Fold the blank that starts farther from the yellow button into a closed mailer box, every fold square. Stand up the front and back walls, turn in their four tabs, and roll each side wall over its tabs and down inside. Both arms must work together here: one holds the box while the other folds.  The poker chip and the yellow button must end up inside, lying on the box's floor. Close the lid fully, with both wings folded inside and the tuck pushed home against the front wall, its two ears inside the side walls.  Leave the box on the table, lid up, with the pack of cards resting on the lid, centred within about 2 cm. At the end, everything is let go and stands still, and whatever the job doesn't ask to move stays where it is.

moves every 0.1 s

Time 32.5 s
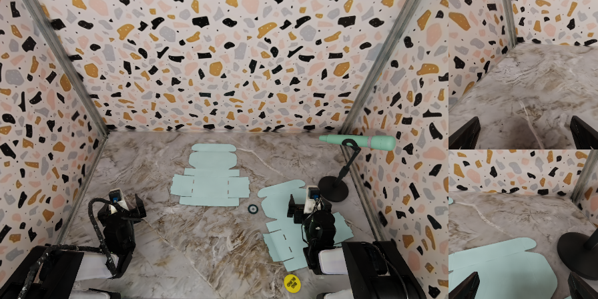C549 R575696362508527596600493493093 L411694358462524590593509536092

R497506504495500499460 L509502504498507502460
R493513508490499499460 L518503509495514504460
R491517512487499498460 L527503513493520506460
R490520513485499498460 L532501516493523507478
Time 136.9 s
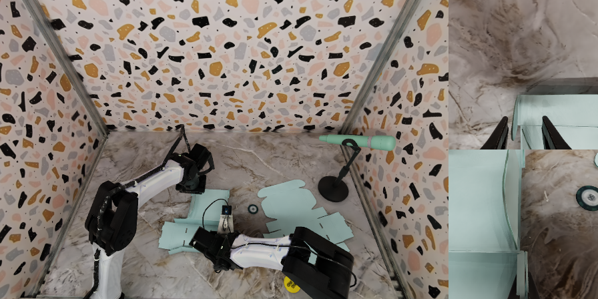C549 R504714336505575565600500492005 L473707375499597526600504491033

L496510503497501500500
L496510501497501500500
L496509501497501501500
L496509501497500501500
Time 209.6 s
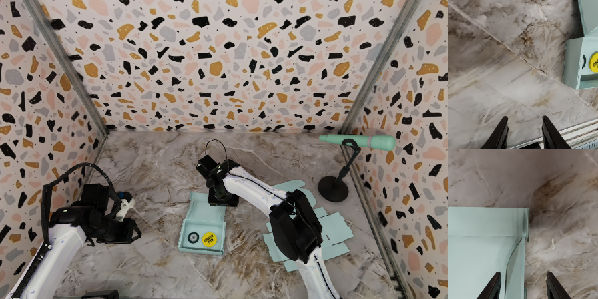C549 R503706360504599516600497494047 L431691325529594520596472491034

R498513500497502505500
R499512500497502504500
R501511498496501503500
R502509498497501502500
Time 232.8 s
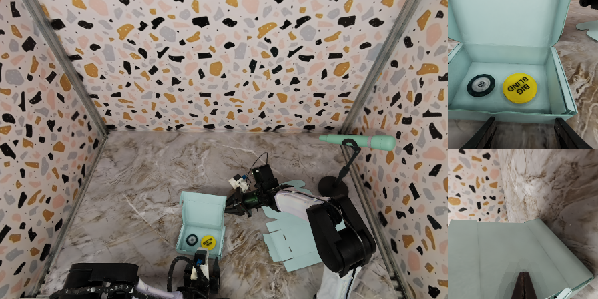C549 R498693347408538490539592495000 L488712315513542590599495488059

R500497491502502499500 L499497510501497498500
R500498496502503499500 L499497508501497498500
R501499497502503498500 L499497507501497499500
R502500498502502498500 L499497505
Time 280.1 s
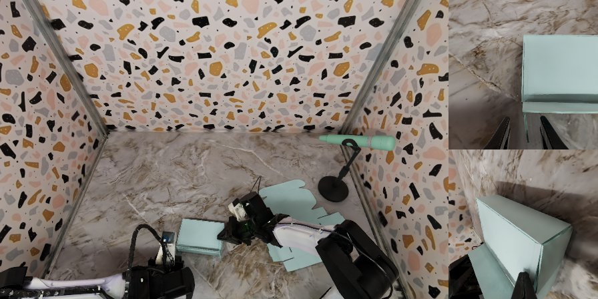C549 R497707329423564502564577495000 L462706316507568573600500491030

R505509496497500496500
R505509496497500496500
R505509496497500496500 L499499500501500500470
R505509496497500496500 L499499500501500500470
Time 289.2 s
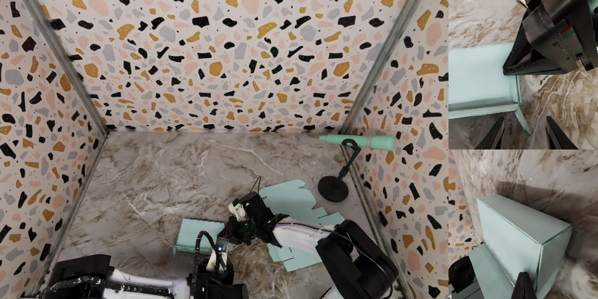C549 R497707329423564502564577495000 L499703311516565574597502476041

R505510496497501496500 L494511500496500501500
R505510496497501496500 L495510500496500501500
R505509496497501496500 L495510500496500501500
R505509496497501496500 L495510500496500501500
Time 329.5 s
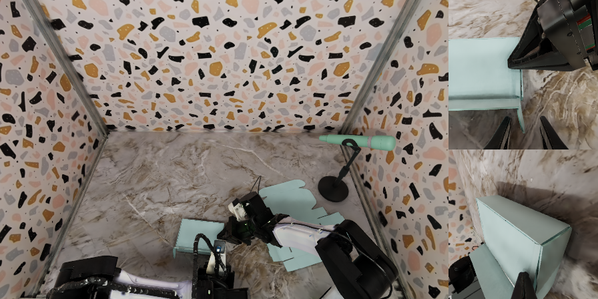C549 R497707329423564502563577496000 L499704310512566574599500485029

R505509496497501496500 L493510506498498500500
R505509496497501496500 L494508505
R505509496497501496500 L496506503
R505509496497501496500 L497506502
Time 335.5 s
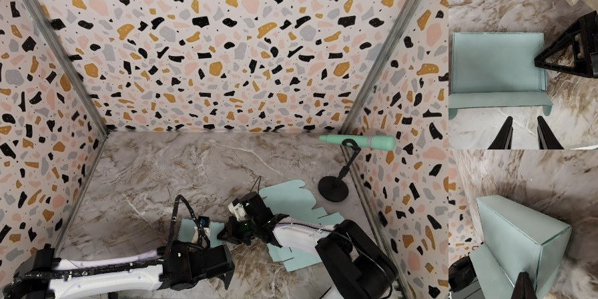C549 R497707329423564503563577496000 L487693313512588546599493487024

R505509496497501496500 L492500515483508493500
R505509496497501496500 L497503514491504491500
R505509496497501496500 L499507517498499491500
R505509496497501496500 L497513509500497493500
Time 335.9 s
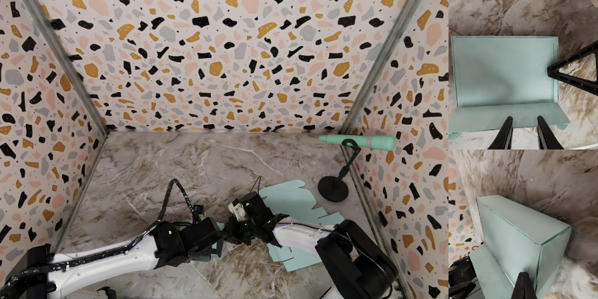C549 R497707329423564503563577496000 L483696319515592535599489488024

R505509496497501496500 L495516500500496495500
R505509496497501496500 L499512490503497495500
R505509496497501496500 L502506488506496495500
R505509496497501496500 L505498492514494492500
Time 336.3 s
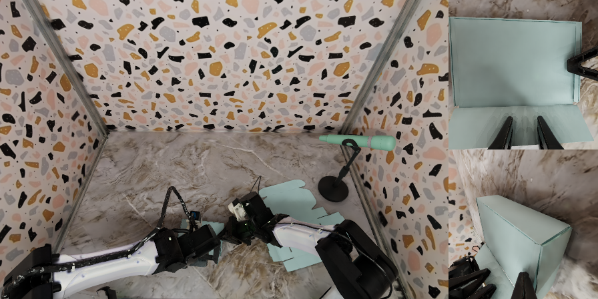C549 R497707329423564503563577496000 L481702315513593536599491489024

R505509496497501496500 L506492500521492491500
R505509496497501496500 L504494501522492491500
R505509496497501496500 L503496502520493492500
R505509496497501496500 L502496503516494492500
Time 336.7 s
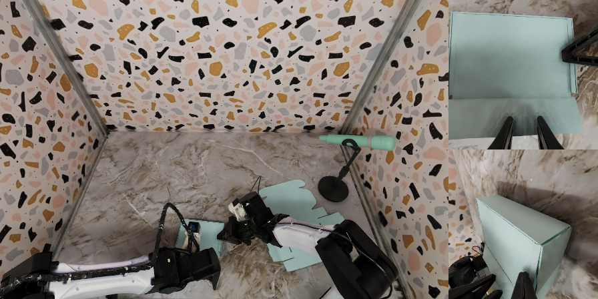C549 R497707329423564503563577496000 L481704312515586550599490488024

R505509496497501496500 L502496503511495493500
R505509496497501496500 L502495503508496493500
R505509496497501496500 L502496501506497494500
R505509496497501496500 L501499499505498494500
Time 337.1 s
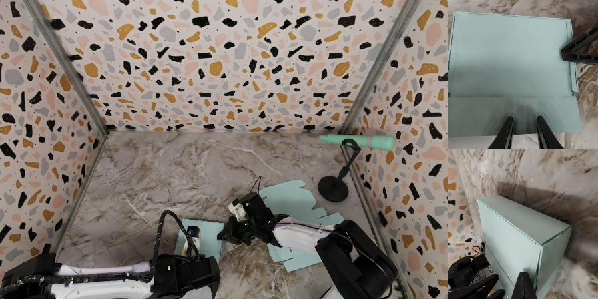C549 R497707329423564503563577496000 L482705311515583554599489488024

R505509496497501496500 L501498500504498495500
R505509496497501496500 L500498500503498495500
R505509496497501496500 L500497501503498496500
R505509496497501496500 L500497501503498496500
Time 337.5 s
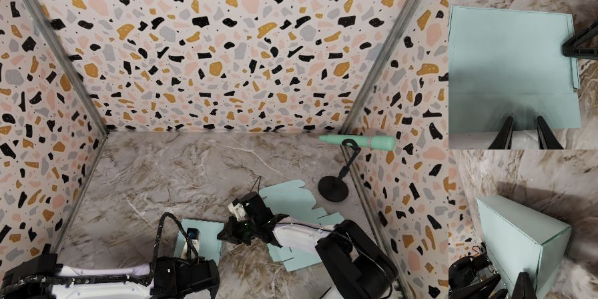C549 R497707329423564503563577496000 L481706310516583554599489488024

R505509496497501496500 L500497502503498496500
R505509496497501496500 L499497503503498496500
R505509496497501496500 L499497503503498496500
R505509496497501496500 L499496503503498496500
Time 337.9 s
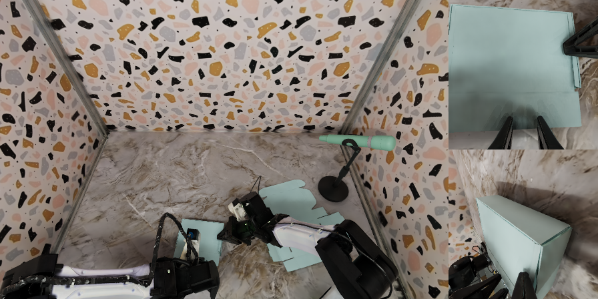C549 R497707329423564503563577496000 L481706310516582554599489488024

R505509496497501496500 L500495503503498496500
R505509496497501496500 L501495503503498496500
R505509496497501496500 L501496502502498497500
R505509496497501496500 L501498501
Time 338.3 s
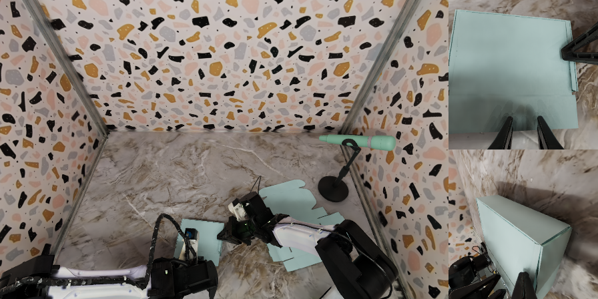C549 R497707329423564503563577496000 L481705311517581557598486489024

R505509496497501496500
R505509496497501496500
R505509496497501496500
R505509496497501496500 L500501499
R505509496497501496500 L501502499
R505509496497501496500 L501503499
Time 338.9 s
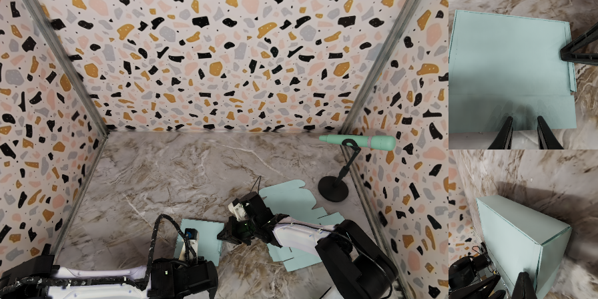C549 R497707329423564503563577496000 L482705311518580557598486489024

R505509496497501496500 L500504500
R505509495497501496500 L499506500
R505509496497501496500 L499507499
R505509496497501496500 L499508499
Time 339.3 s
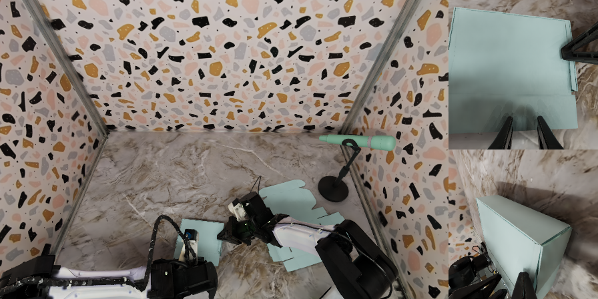C549 R497707329423564503563577496000 L482706311518580557598485489024

R505509496497501496500 L499509499
R505509495497501496500 L499508499
R505509495497501496500 L499506500
R505509496497501496500 L500505500
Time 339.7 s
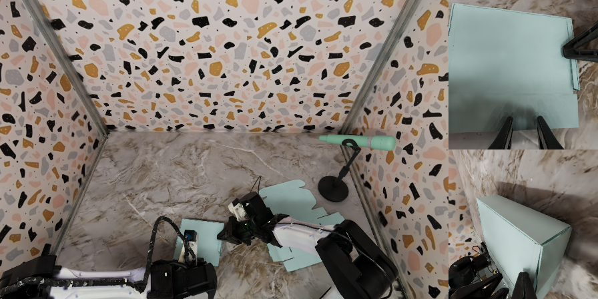C549 R497707329423564503563577496000 L481706310519580557598484489024

R505509495496501496500 L500505500
R505509495496501496500 L500505500
R505509496497501496500 L499505500
R505509496497501496500 L499504500
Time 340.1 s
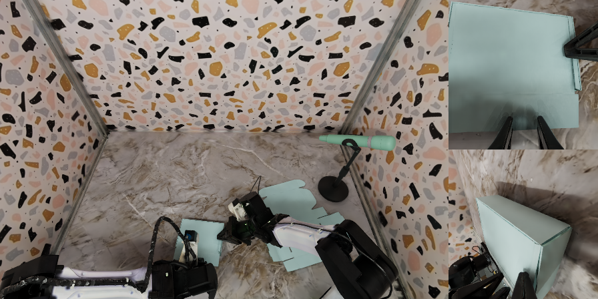C549 R497707329423564503563577496000 L481707311518580557598485490024

R505509496497501496500 L499502500
R505509496497501496500
R505509496497501496500
R505509496497501496500
R505509496497501496500 L500501500
R505509496497501496500 L501501500
R505509496497501496500 L501502500
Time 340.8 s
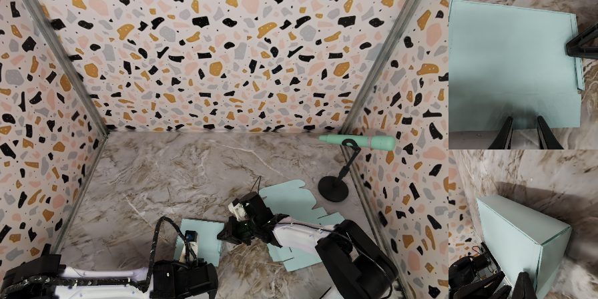C549 R497707329423564502563577496000 L481708310517581557598486490024

R505509496497501496500 L501502500
R505509496497501496500 L501501501
R505509496497501496500 L501502500
R505509496497501496500 L500503500
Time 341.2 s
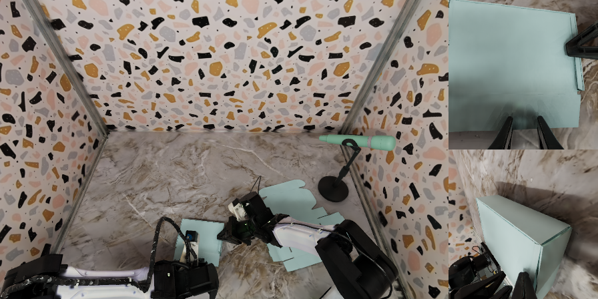C549 R497707329423564502563577496000 L482708311518580557598486490024

R505509496497501496500 L499504500
R505509496497501496500 L499504500
R505509496497501496500 L500502500
R505509496497501496500
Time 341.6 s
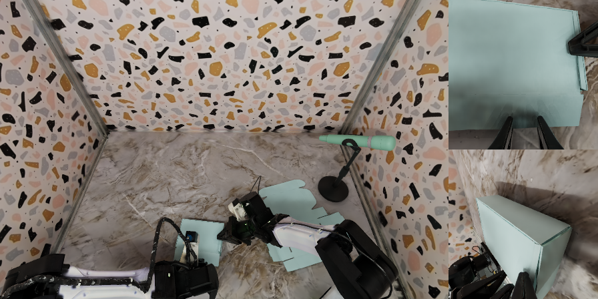C549 R497707329423564502563577496000 L481709311517580557598486490024

R505509496497501496500
R505509496497501496500
R505509496497501496500
R505509496497501496500
R505509496497501496500
R505509496497501496500 L500501500
R505509496497501496500
R505509496497501496500 L500502501
R505509496497501496500 L500502501
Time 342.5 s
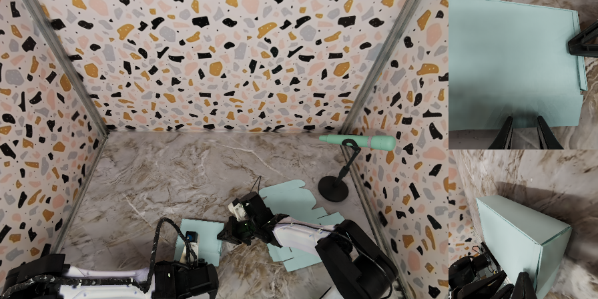C549 R497707329423564502563577496000 L482709311518580557598486490024

R505509496497501496500 L500503501
R505509496497501496500 L500504500
R505509496497501496500 L500503500
R505509496497501496500 L500502500
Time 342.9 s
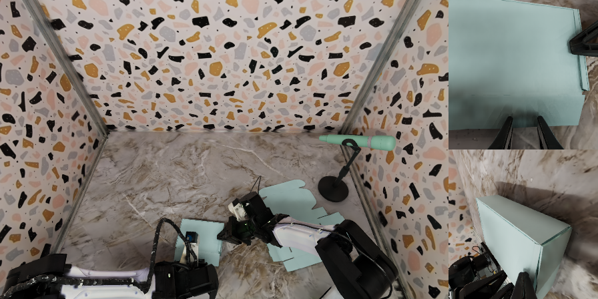C549 R497707329423564502563577496000 L482710311518580557598485490024

R505509496497501496500 L500502500
R505509496497501496500 L500502500
R505509496497501496500 L500502500
R505509496497501496500 L500502500
R505509496497501496500 L500500500
R505509496497501496500
R505509496497501496500
R505509496497501496500
R505509496497501496500 L495498496499499502500
R505509496497501496500 L491495492499498503500
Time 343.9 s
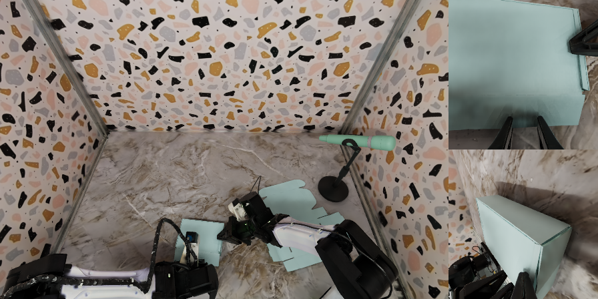C549 R497707329423564502563577496000 L482710311518580557598486489024

R505509496497501496500 L493495481492499506500
R505509496497501496500 L496494472487500509500
R505509496497501496500 L511492471483500508500
R505509496497501496500 L521493472482501508500
